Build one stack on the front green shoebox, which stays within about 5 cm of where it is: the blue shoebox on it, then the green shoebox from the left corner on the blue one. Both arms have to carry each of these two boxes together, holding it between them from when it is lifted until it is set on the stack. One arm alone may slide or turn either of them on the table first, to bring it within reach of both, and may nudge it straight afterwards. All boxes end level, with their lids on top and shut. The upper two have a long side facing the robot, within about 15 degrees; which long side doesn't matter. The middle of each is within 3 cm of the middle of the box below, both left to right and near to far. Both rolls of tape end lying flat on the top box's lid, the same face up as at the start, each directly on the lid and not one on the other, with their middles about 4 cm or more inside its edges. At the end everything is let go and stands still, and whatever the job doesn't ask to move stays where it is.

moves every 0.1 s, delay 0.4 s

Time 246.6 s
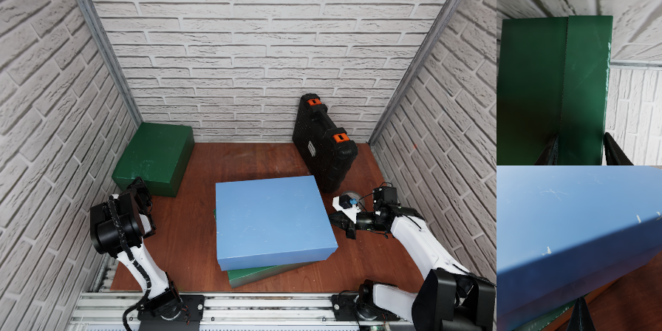C551 R564680340414544526530502595000 L393695388466522592493402520040

L509505492498498499493
L516505485498496499490
L525500475498492499490
L531494469499490499490
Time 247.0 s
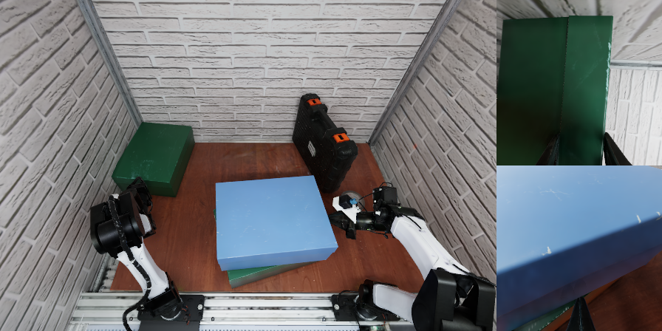C551 R564680340414544526530502595000 L393695388466522592493402521039

L522494474499492499490
L518497477500490500490
L517500478500489500490
L522500475501487501490
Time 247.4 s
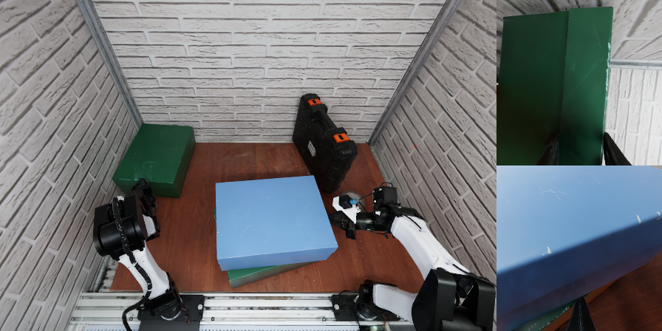C551 R564680340414544526530502595000 L400695384462523590491403521039

L522499472501486501490
L520499470501486501490
L519498469501485501490
L517498468501485501490
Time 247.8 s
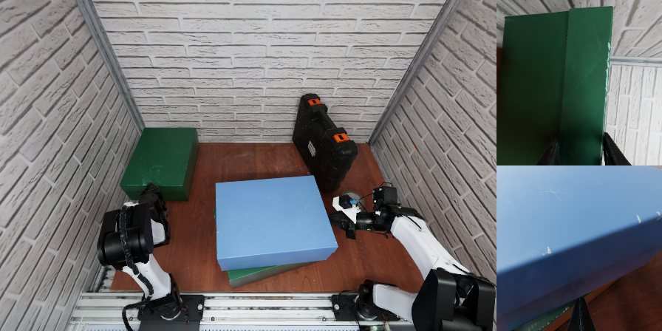C551 R564680340414544526530502595000 L410695379456525587489403522039

L516497468501485501490
L514498469501486501490
L512499469501486501490
L507502473502487501490
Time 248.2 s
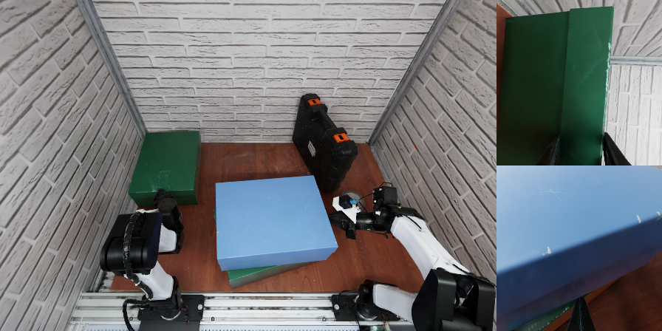C551 R564680340414544526530502595000 L420695372449525582488403522038

L503505476502488501490
L496505481502490501519
L493509485499494501527
L491505489499495501516
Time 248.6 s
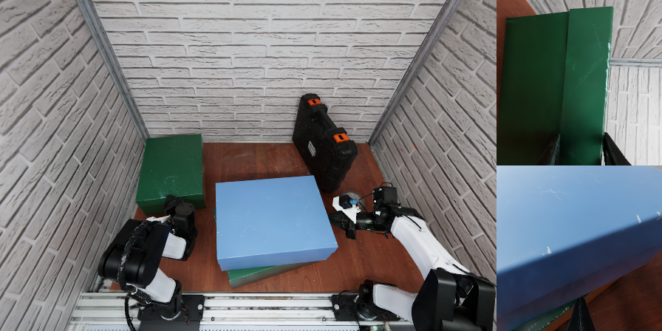C551 R564680340414544526530502595000 L429695366443524578487403521038

L492496494503495500500
L493494496504496499500
L493492497505496499500
L497493489505497499500
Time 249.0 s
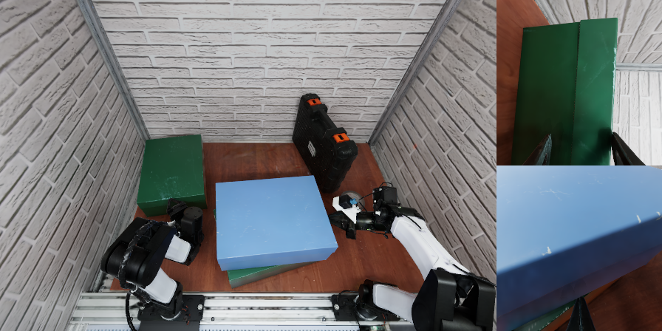C551 R564680340414544526530502595000 L430698362439525575488403522056

L501493481504498499500
L503493475504498499500
L506494474503499499500
L502493482495502504493
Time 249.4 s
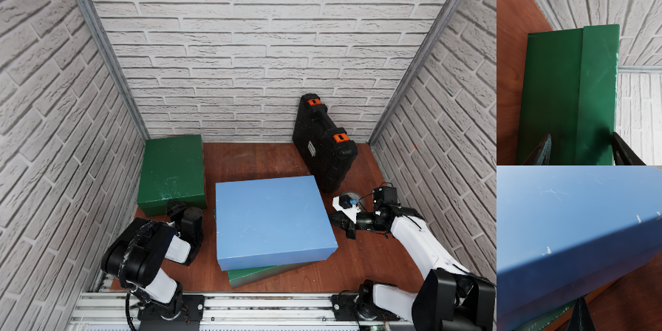C551 R564680340414544526530502595000 L429698361437525574487403522056

L500490490488506508493
L498486496483509512486
L501488500477513514486
L502489502474516515486
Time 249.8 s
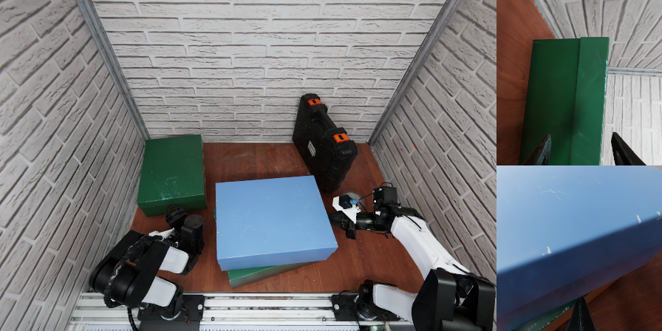C551 R564680340414544526530502595000 L431695354438522575487403518054

L503490502472518515486
L503492502471519515486
L503494502471520514486
L502495504471521513486
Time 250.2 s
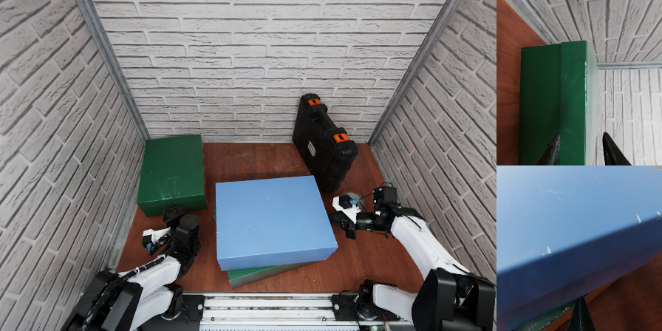C551 R564680340414544526530502595000 L430687353442525577496404528035

L501493504472521512488
L500492508474522511491
L500492510475523510494
L498494514476523508500
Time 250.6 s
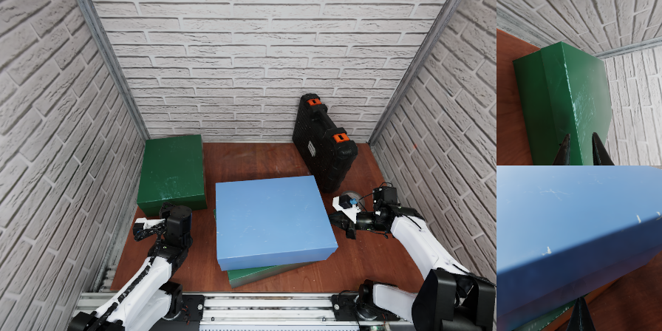C551 R564680340414544526530502595000 L429682354449536578512413548013

L498496516476524507500
L496497519477524506500
L495496520478525506500
L492495521480526505500
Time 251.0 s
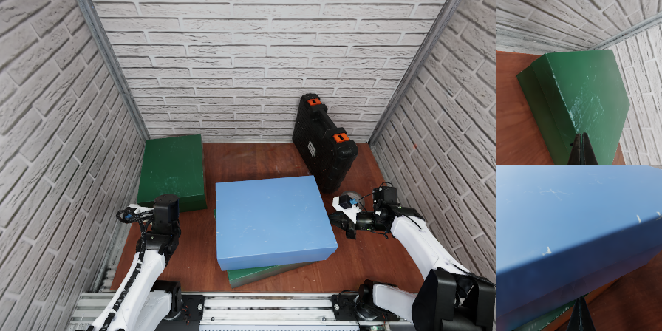C551 R564680340414544526530502595000 L425678356456549575527428563000

L490494521481526505500
L488496521482526504500
L487498520482526504500
L485498518483527504500
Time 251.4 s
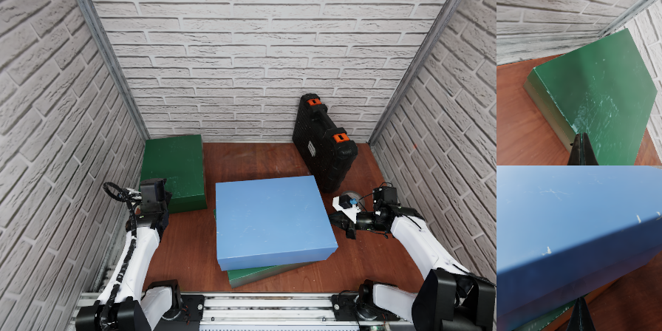C551 R564680340414544526530502595000 L420679362465566567542447574000

L482499516484527503500
L480500514485527503500
L479501512485528502500
L478502510485528502500
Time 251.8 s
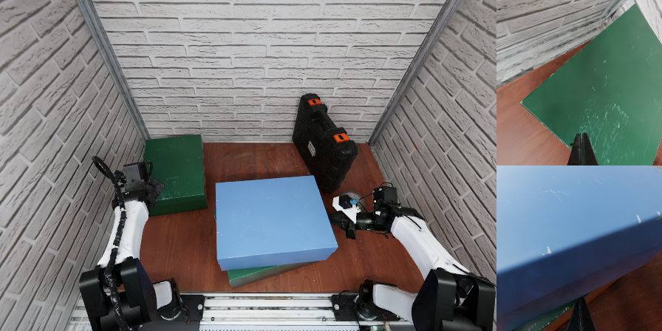C551 R564680340414544526530502595000 L412679369475577558557463573000

L477503509485529502500
L478504506487528501500
L481505504488525500500
L485505501490522499500
